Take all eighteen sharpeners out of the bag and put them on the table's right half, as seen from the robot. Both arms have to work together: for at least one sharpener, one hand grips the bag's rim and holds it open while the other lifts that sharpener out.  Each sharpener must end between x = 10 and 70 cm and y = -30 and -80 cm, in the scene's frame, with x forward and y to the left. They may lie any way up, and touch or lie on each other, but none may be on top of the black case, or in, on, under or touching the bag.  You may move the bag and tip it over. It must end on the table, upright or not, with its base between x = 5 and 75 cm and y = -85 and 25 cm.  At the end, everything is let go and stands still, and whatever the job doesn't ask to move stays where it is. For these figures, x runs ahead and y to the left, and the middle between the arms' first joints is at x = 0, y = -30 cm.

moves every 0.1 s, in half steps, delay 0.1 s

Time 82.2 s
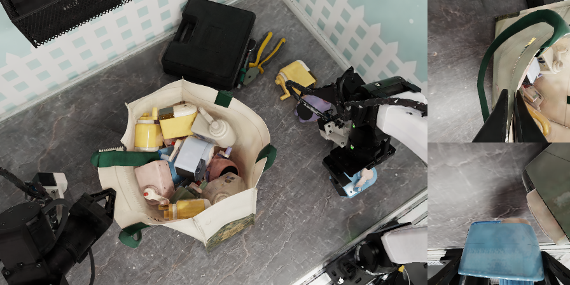C570 R577690301518596477585497552085 L452662284526562574560430538005

R498524485495498504500
R498520485495498504500
R498514485495498504514
R498512485494498506510
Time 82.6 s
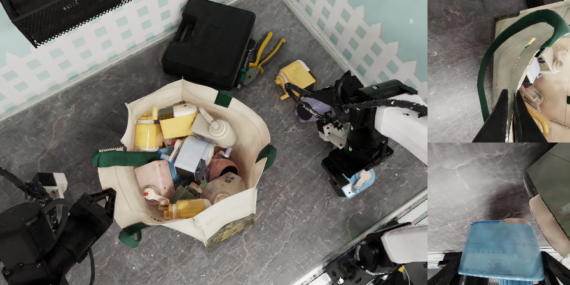C570 R577692301517596477585497552086 L452662284526562574560430538005

R499512483492498505508
R499512483492498505500
R498510485495498504500
R496506491
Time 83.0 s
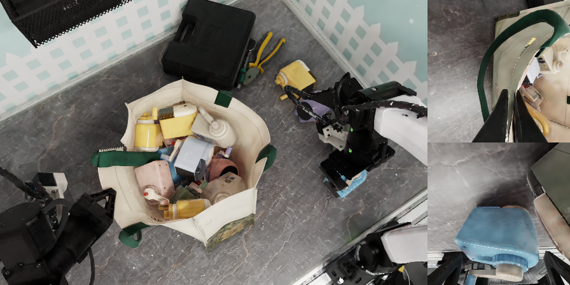C570 R577693300518595475585498553094 L452662284526562574560430538005

R497502498
R494500501
R497500501
R497498501
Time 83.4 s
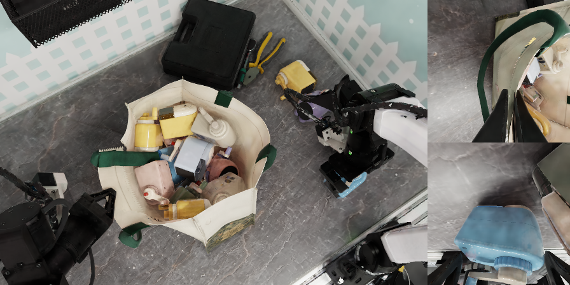C570 R577693299517595475584499554094 L452662284526562574560430538005

hold
hold
hold
R497454505
R491408511503500502500
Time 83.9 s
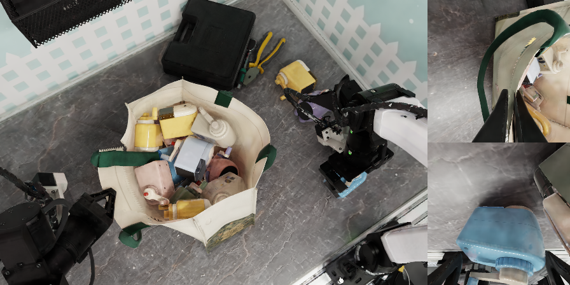C570 R577693299517595475584500554094 L452662284526562574560430538005

R474370519513496513500
R460358515521492523500
R438370497522486526500
R419384489521482527500
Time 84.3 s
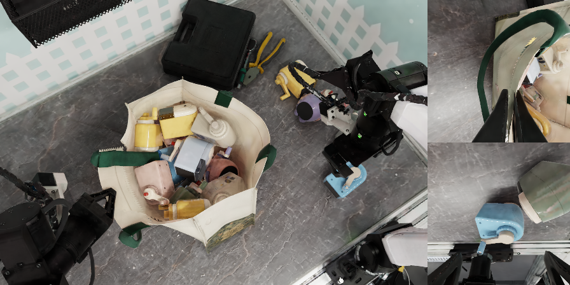C570 R571673305508599489583500556094 L452662284526562574560430538005

R403398493522482526494
R396404500524488525494
R391408504524490525488
R389410508526492523488
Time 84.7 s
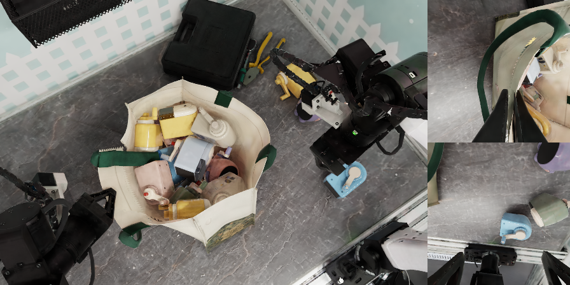C570 R554657305495600504573501568085 L452662284526562574560430538005

R398424509522494518488
R408442511516496512488
R416454513515498507492
R445468515511502505500
